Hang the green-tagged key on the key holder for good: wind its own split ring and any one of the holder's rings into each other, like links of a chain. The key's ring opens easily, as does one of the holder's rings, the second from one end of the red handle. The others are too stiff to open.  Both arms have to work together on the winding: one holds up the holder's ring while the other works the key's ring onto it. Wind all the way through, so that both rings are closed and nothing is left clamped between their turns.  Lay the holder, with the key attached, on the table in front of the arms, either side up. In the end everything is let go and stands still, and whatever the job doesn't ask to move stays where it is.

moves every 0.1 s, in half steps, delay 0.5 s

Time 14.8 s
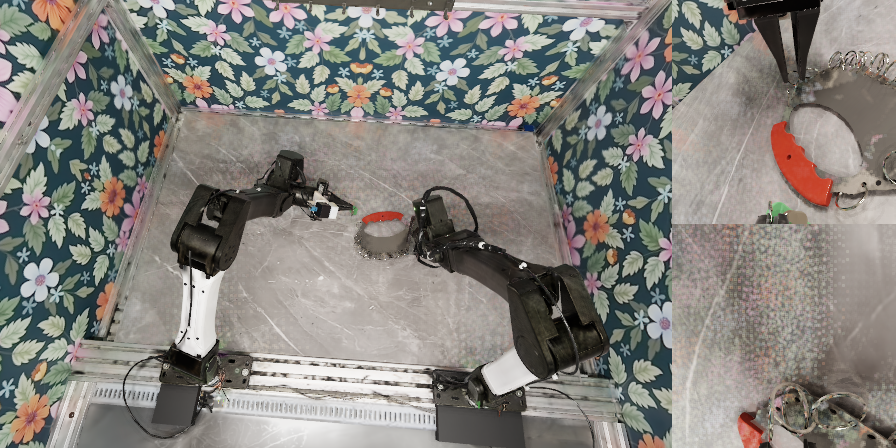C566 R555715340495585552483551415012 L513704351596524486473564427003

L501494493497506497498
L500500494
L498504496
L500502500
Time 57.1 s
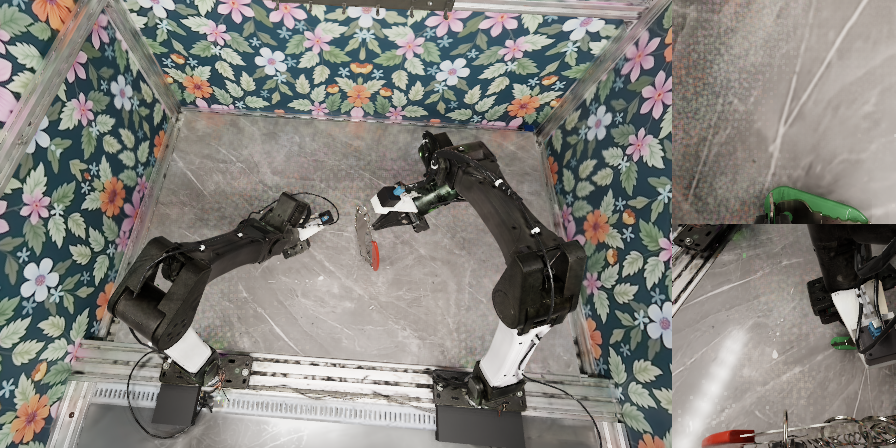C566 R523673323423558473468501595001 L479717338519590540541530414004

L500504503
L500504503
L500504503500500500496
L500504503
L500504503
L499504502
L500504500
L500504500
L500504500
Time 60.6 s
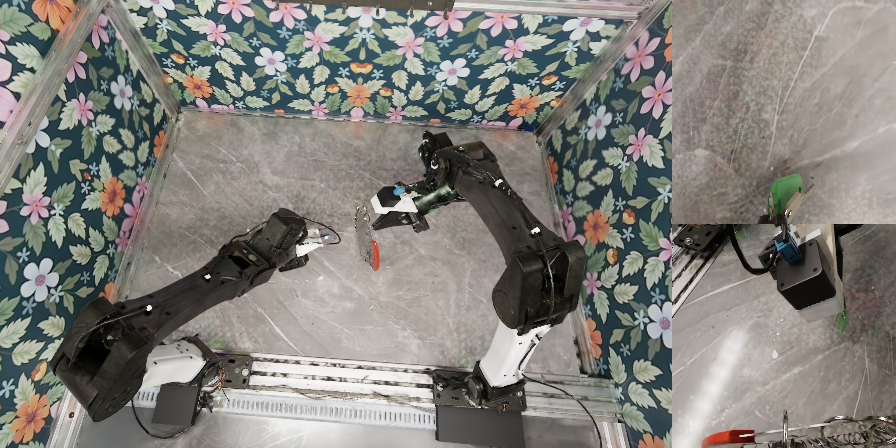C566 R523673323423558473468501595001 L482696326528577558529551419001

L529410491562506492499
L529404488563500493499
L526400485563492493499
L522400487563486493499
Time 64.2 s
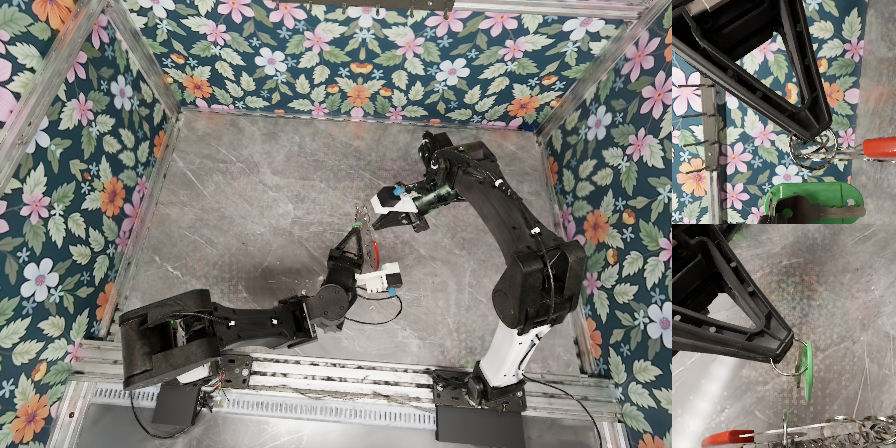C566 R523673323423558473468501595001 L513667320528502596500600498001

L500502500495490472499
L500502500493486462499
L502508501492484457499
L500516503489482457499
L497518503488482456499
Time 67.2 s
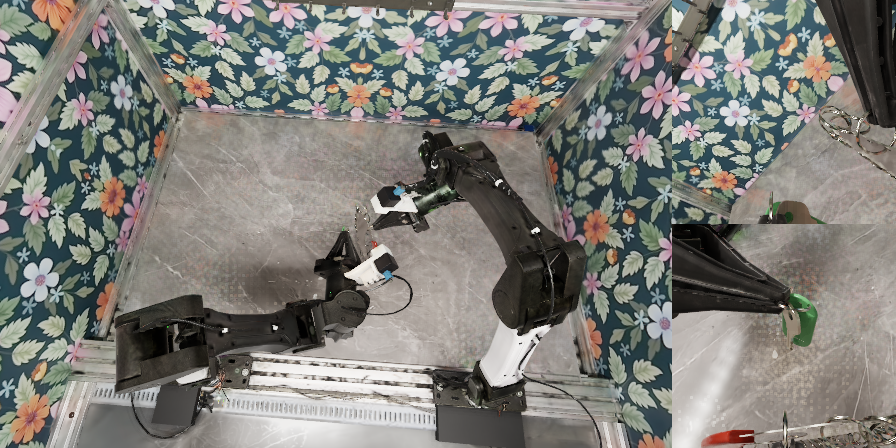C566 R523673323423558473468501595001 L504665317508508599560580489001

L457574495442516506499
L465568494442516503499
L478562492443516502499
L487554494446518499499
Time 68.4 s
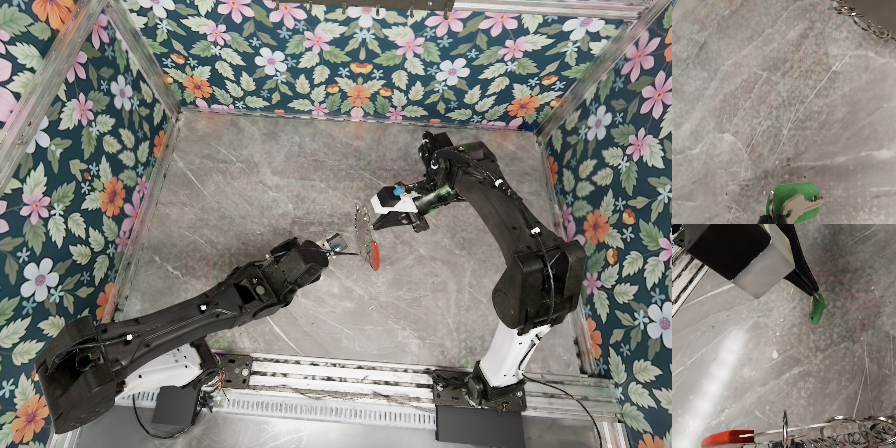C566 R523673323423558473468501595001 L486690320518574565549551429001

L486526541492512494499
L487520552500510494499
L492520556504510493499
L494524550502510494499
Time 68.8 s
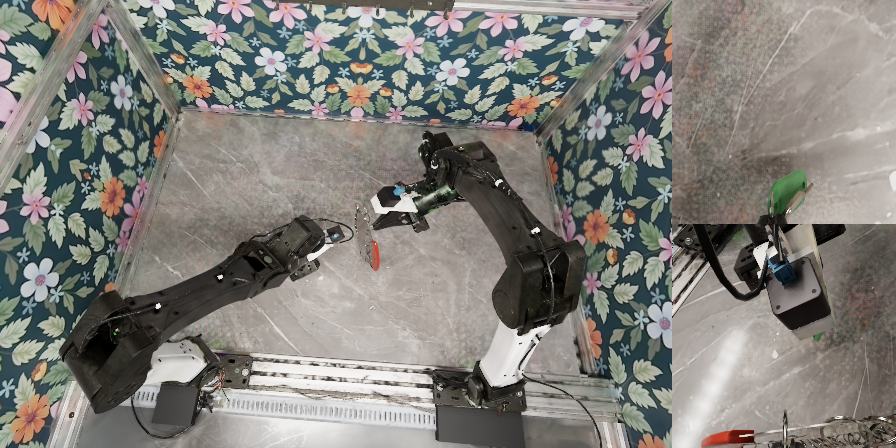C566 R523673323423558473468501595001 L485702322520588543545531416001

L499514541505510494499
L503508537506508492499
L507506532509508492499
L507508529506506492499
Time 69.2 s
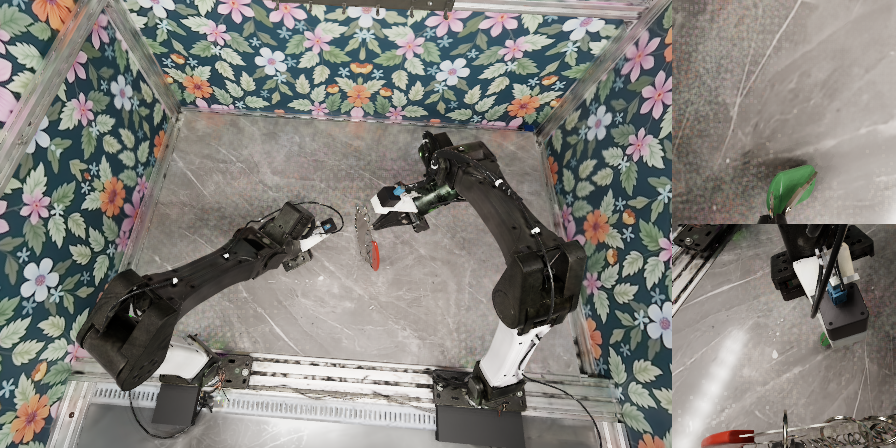C566 R523673323423558473468501595001 L480708328519591538544526414001

L505506522505506494499
L503506518505504494499
L503506515505504494499
L502508513504504495499
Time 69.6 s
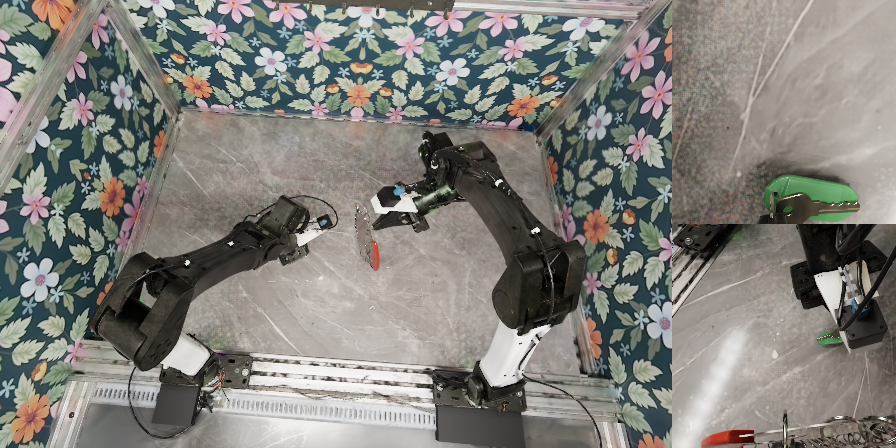C566 R523673323423558473468501595001 L478713332520591537543526413001

L499512507
L499514504
L499512502
L497512500
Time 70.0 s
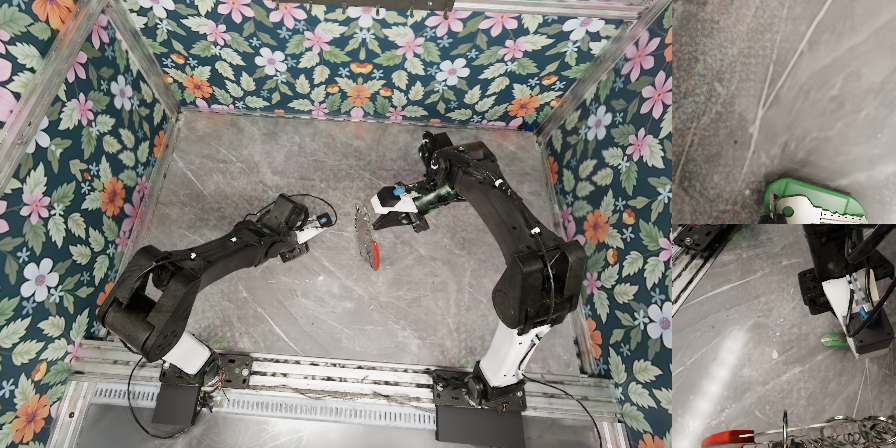C566 R523673323423558473468501595001 L479714334522590538542526413001

L496510499
L496508499
L496506499
L495506496
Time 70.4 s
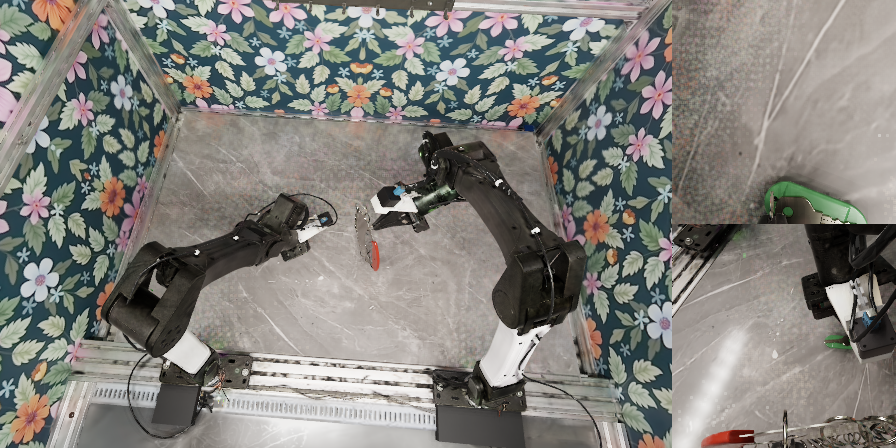C566 R523673323423558473468501595001 L479716336522589539542527413001

L497504497
hold
L498502496
L498502496
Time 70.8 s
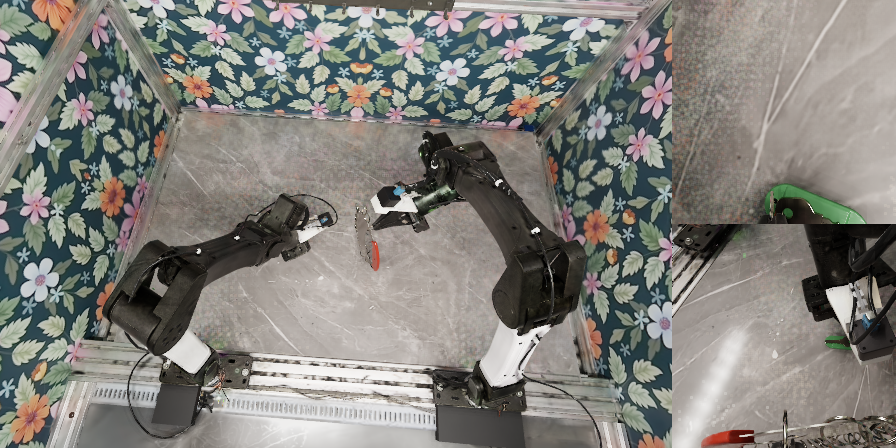C566 R523673323423558473468501595001 L479716336523589539542527413001

L498502496
L498502496
L498502496
L498502496
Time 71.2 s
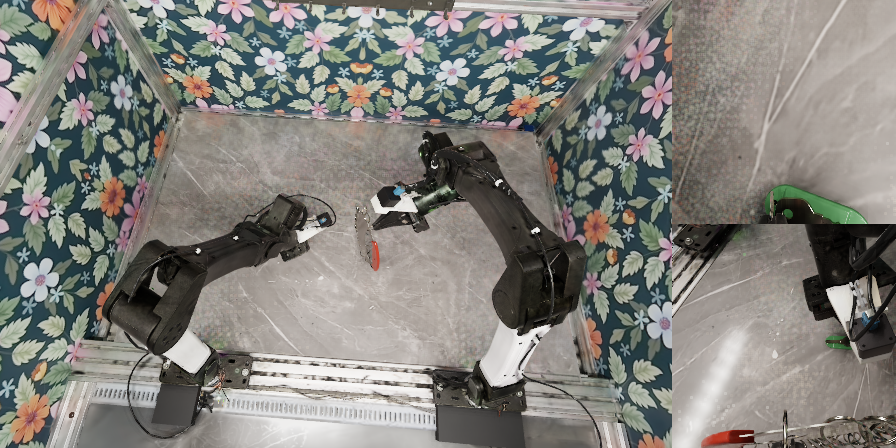C566 R523673323423558473468501595001 L479717336524589539541527413001

L497502495
L498502496
L500502497499500502514
L501502498499500502507
hold
L505498504
L506496505497496510500
L508496506490492521500
L511492512487488534500
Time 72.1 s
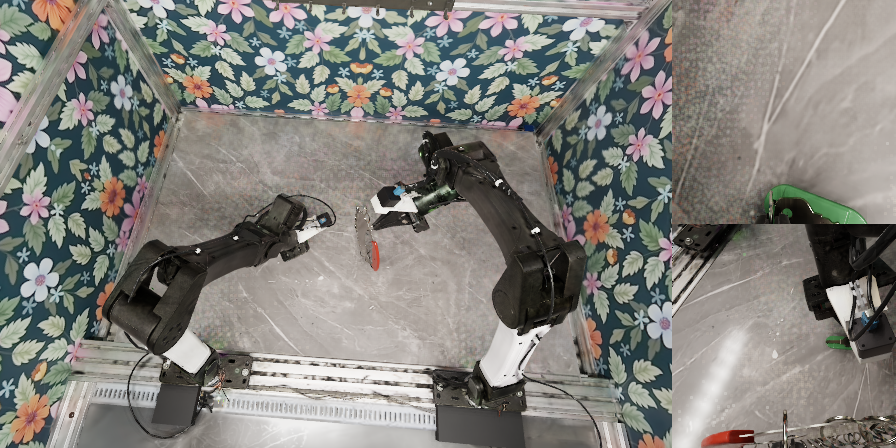C566 R523673323423558473468501595001 L479717335524589538541527413010

L511488515485484540500
L504490508484482544500
L490496502481480550500
L483498496486484538500
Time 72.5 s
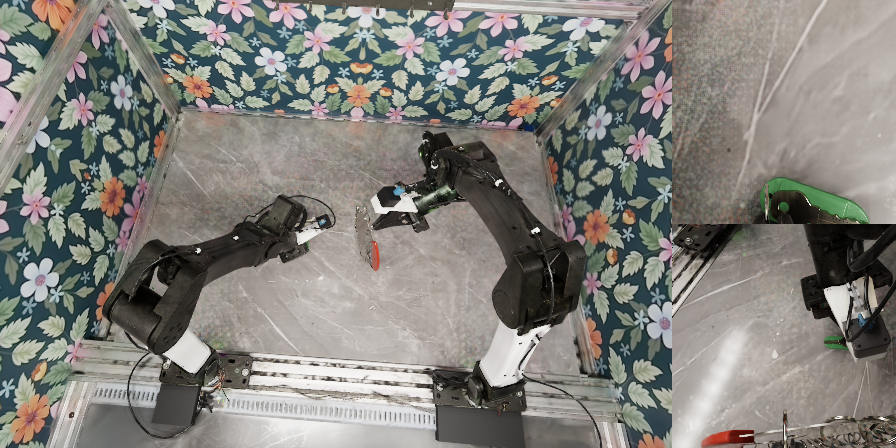C566 R523673323423558473468501595001 L478718334520592535541524412006

L481496494492488528500
L480494493497492516500
L490490502502494510500
L501488508503496505500
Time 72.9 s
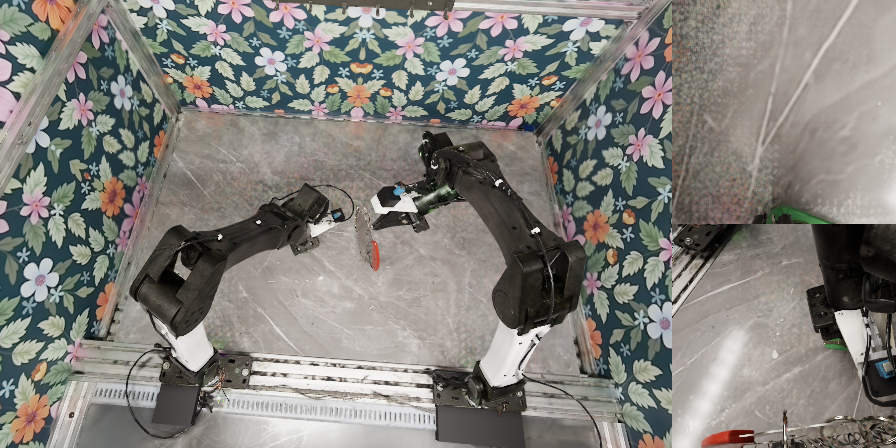C566 R523673323423558473468501595001 L482717337502596528540525412006

L504488511505496504500
L505490510506498502500
L503496505
hold
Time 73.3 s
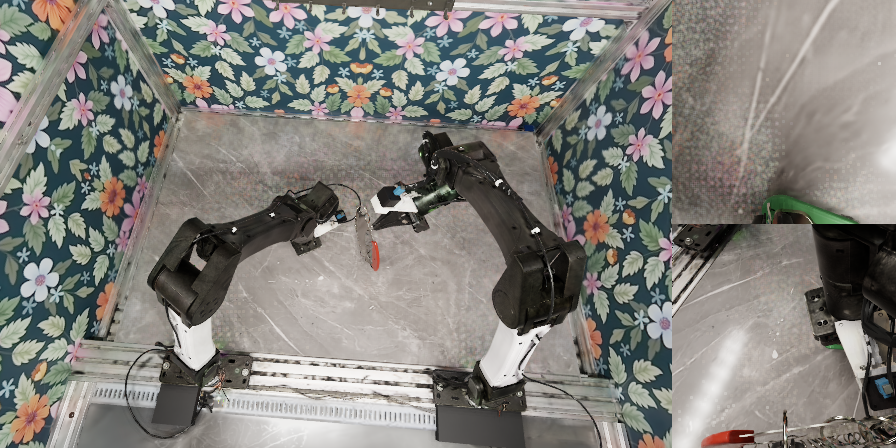C566 R523673323423558473468501595001 L480718335492597522541524412006

hold
hold
hold
L503502503
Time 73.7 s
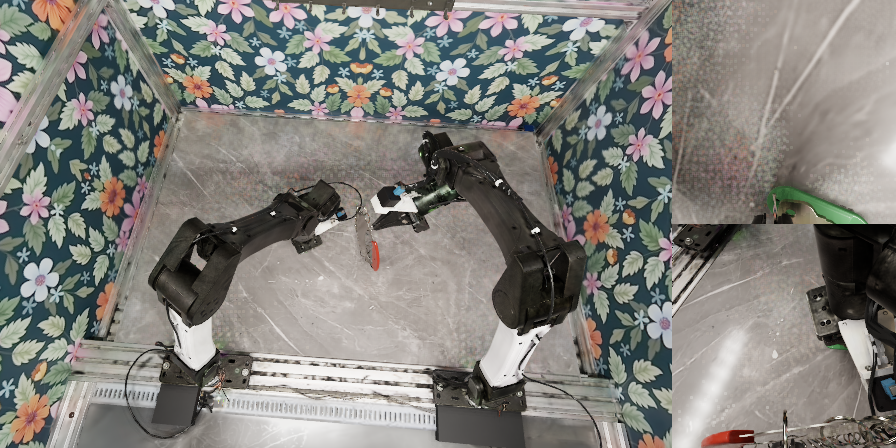C566 R523673323423558473468501595001 L480716336490597524542526413006

L503502503
L504502501
L505498504
L505498504
L505498504
L503498503
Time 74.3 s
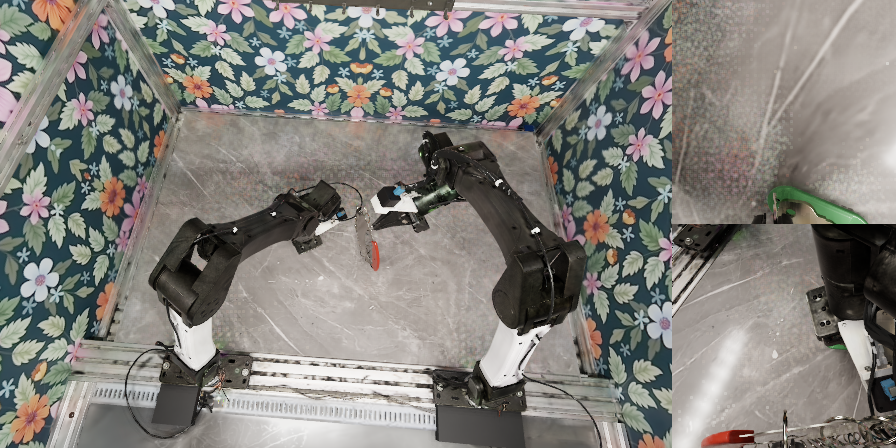C566 R523673323423558473468501595001 L480717336489596524542526413006

hold
hold
hold
hold
hold
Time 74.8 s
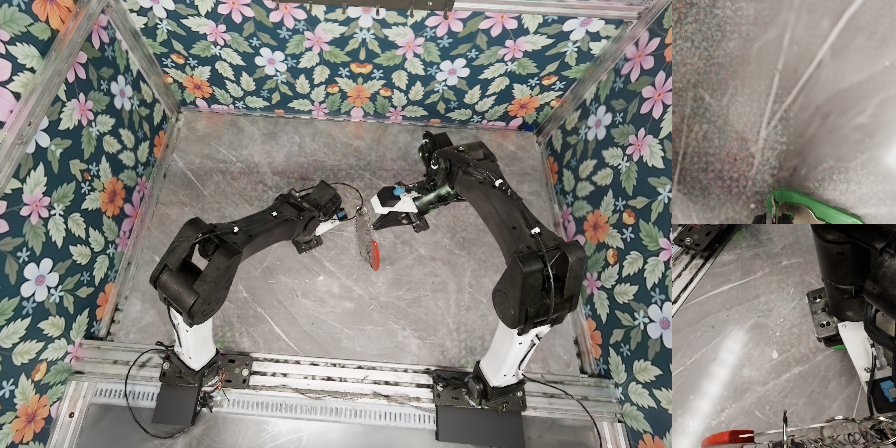C566 R523673323423558473468501595001 L480716337489596524542527413006

hold
hold
L500500500500500500494
L500500500500500500494
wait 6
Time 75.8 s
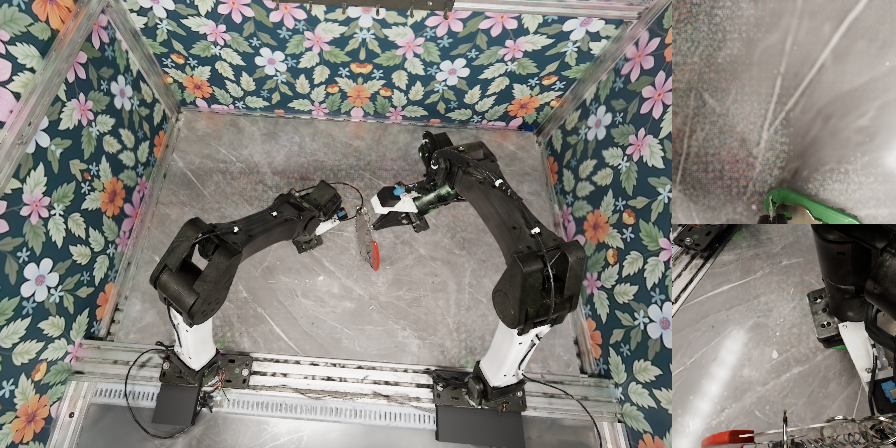C566 R523673323423558473468501595001 L480716337489596525542527413002

hold
L493470489508502496499
L488442477518502494499
L483418467528504492499
L485402469536504491499
L493408478543504489499
L493426481545504491499
L496438480546502492499
L500440487549502489499
L509438492551500486499
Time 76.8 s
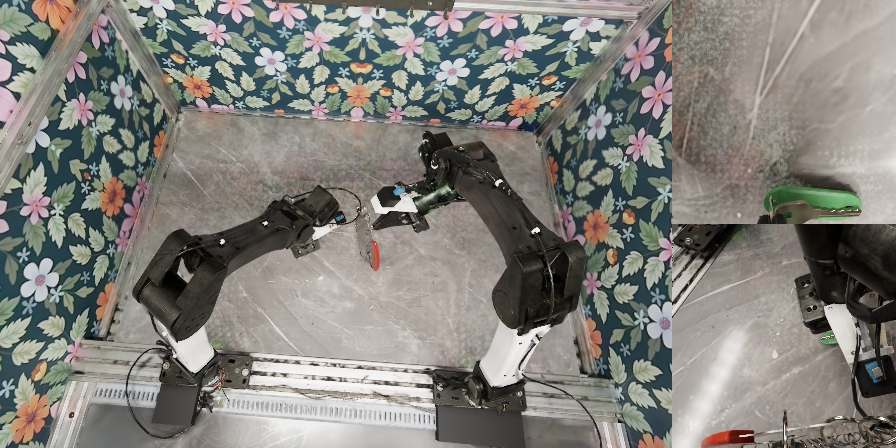C566 R523673323423558473468501595001 L479708332493594533540533415002

L511436496553500484499
L514434496555500484499
L515434497557498483499
L517432496557498483499
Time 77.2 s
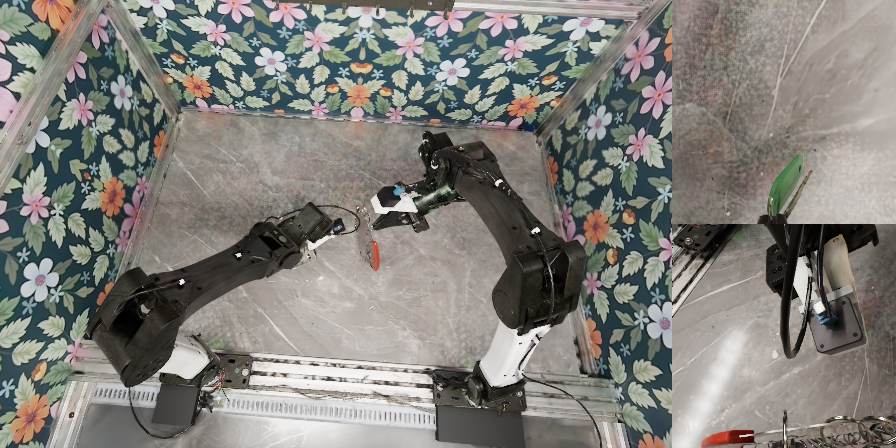C566 R523673323423558473468501595001 L480699327500586552537548420001

L518428497555498481499
L521420494557498480499
L522414493558500481499
L530408486558500481499
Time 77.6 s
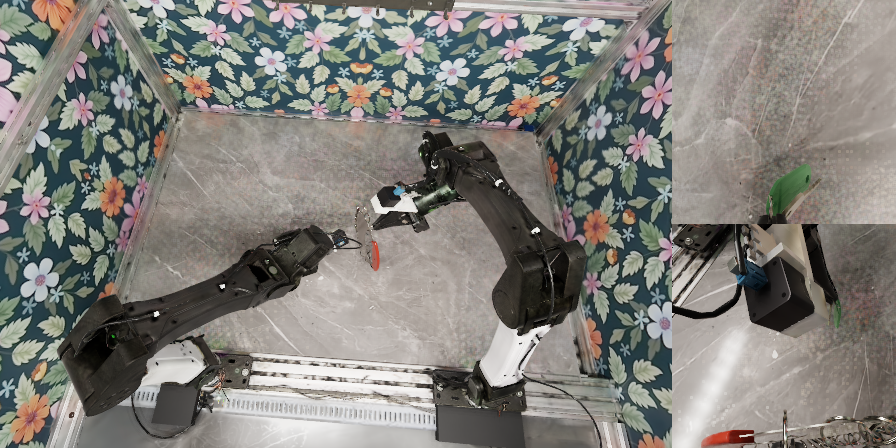C566 R523673323423558473468501595001 L483692323507572569536563431001

L535402483557498480499
L544402482558498478499
L545406484556496477499
L546430495550494482499
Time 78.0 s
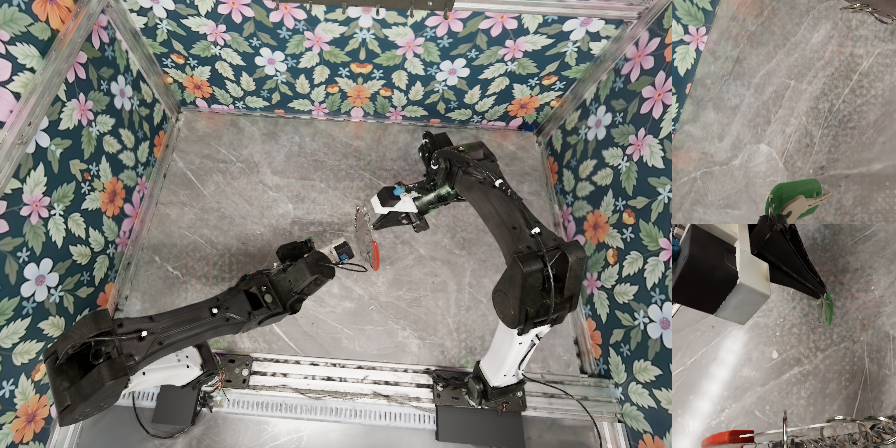C566 R523673323423558473468501595001 L489685320515553584538575446001

L544446503543494484499
L529456509533492483499
L522458511526494482499
L517458511520496483499
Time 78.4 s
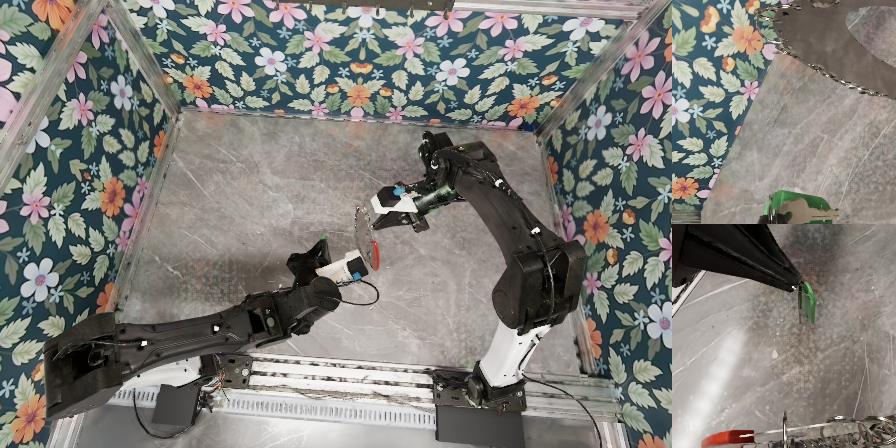C566 R523673323423558473468501595001 L498673315523529593541584464001

L517462514516496485499
L517466514514496486499
L515466513512498486499
L512468510510498488499
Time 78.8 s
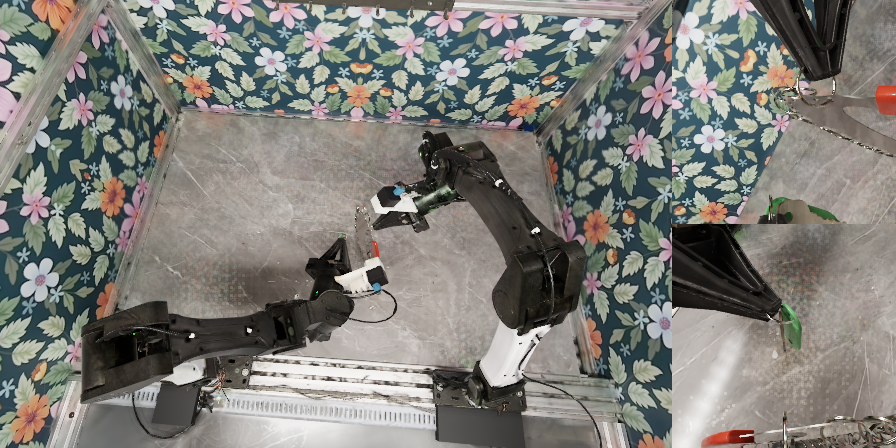C566 R523673323423558473468501595001 L506671316524513596543588477001

L511470509510498488499
L512474510509498489499
L509478511508498491499
L502478507506498490499
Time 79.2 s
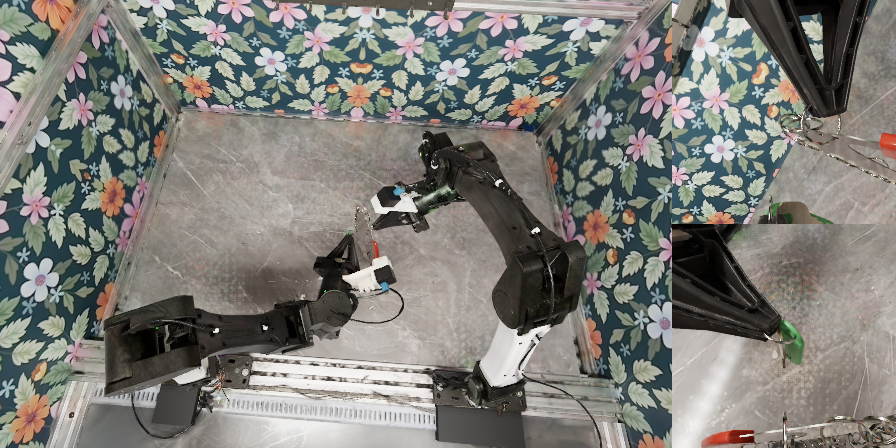C566 R523673323423558473468501595001 L510670317524508597544588482001

L498476506506498490499
L495478506505498491499
L495482506504498493499
L495484506504498493499
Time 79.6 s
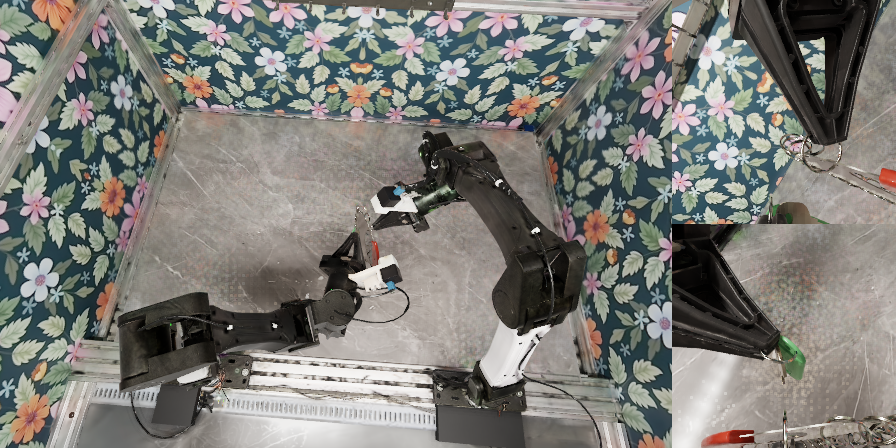C566 R523673323423558473468501595001 L513669318525505597545588484001

L495484506504498493499
L495486506502498494499
L496490505
L497494503
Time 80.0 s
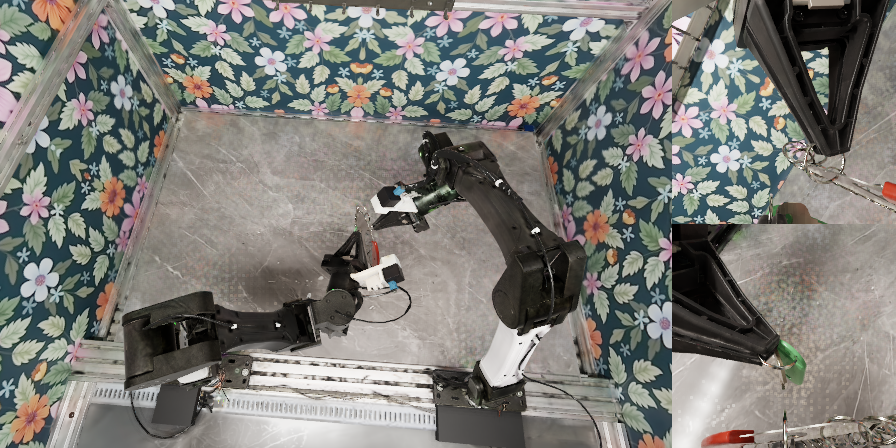C566 R523673323423558473468501595001 L514668318525503597546588485001

L497496500
L498496499
hold
hold
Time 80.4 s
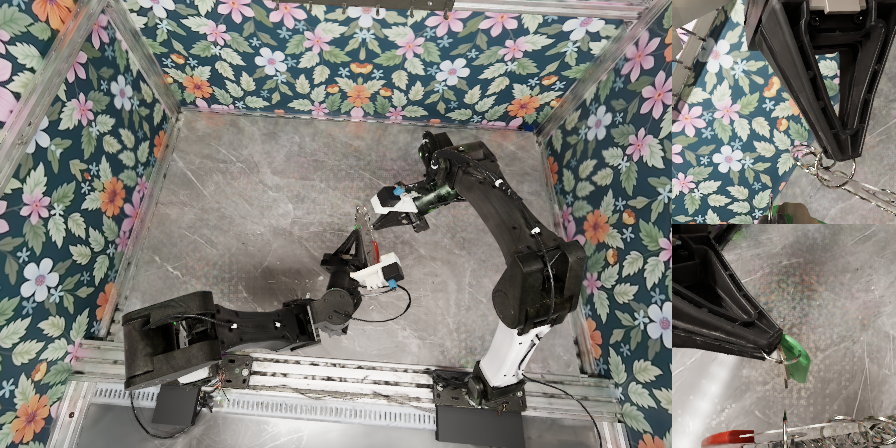C566 R523673323423558473468501595001 L513667319524502597548587486001

hold
L503498500498492512499
L507500501496484523499
L512504502493478536499
L510516501492474546499
L511534496489472556499
L510546495489470562499
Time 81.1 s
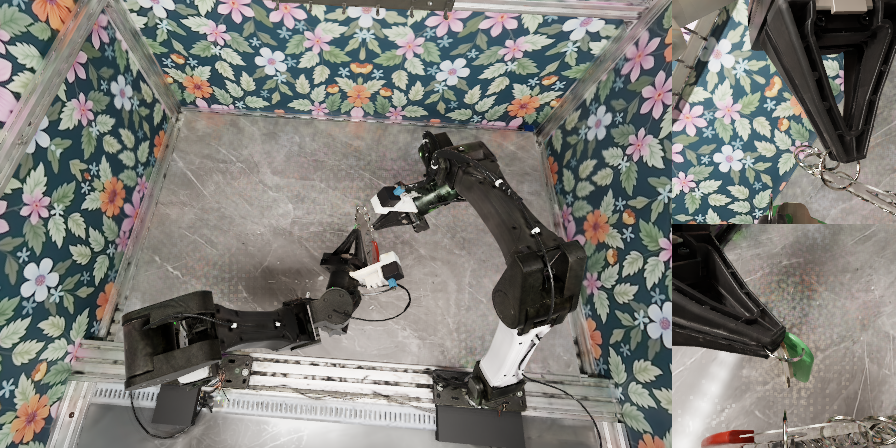C566 R523673323423558473468501595001 L513666319523502597548587487001

L507548495488470563499
L501544496489470562499
L492540494491478548499
L487538491493486536499
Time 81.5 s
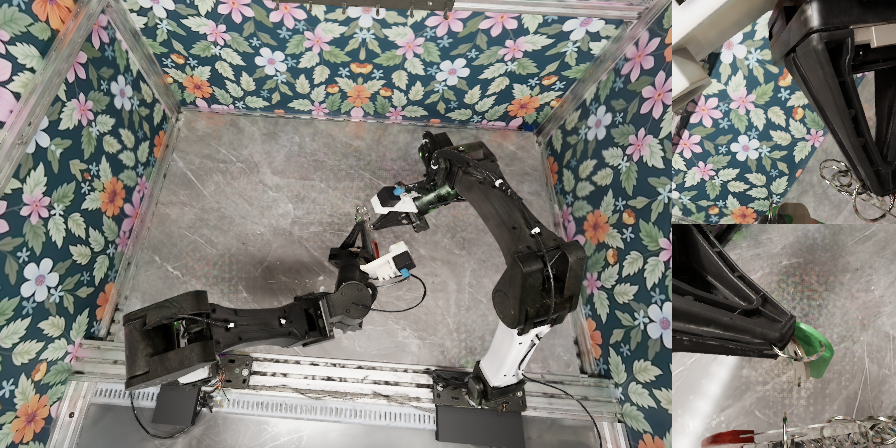C566 R523673323423558473468501595001 L516661321511505599541591491001

L481538489496492526499
L488530490497496519499
L495524490500496513499
L496522492498498512499
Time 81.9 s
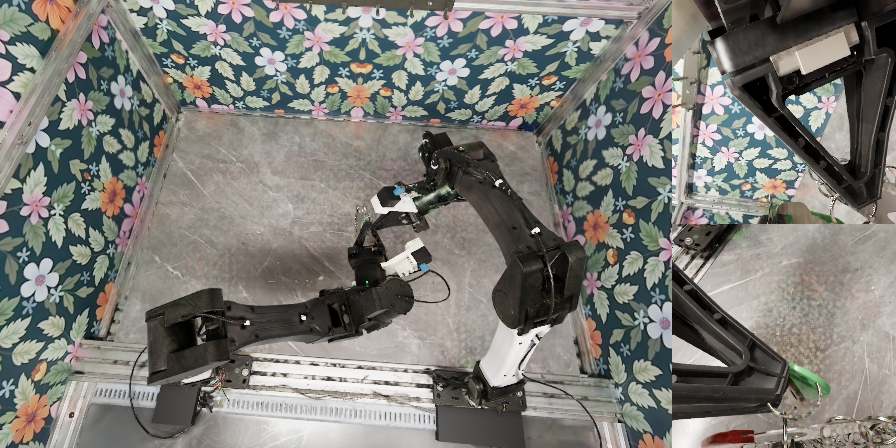C566 R523673323423558473468501595001 L519663321497510599521597491001

L498518493499498510499
L498510496
hold
hold
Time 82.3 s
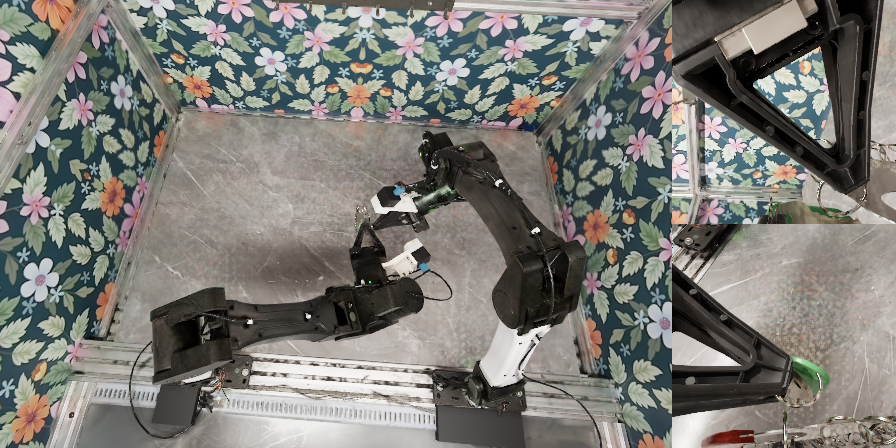C566 R523673323423558473468501595001 L517665321493511599514599490001

hold
hold
L507502501500500497507
L512502502
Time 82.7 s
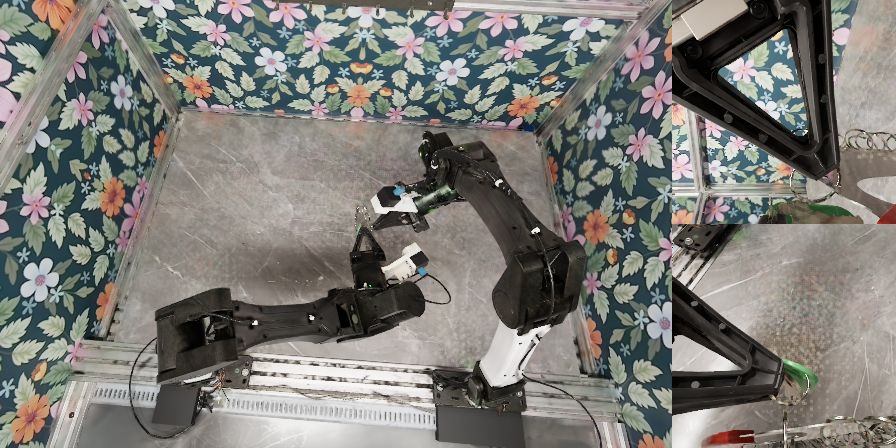C566 R523673323423558473468501595001 L517667320492511599509599490001

L516502503
L516500503
L513500503
L509502502
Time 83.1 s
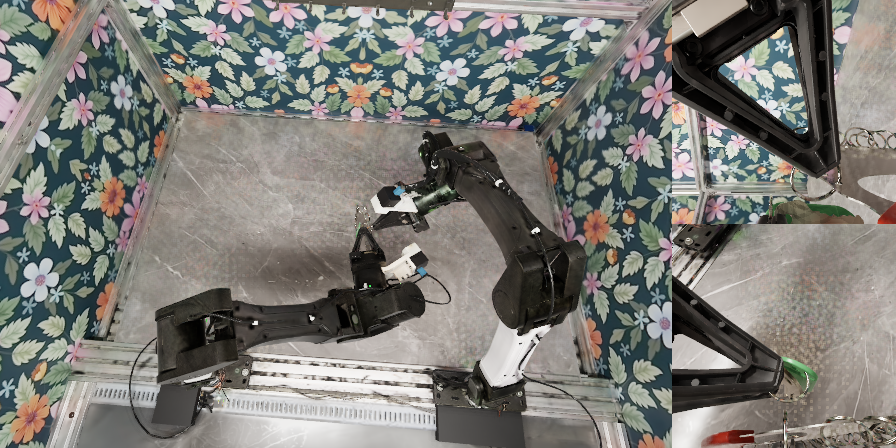C566 R523673323423558473468501595001 L517668320492511599510599490002

L505504504
L502504504
L502506504
L500508506
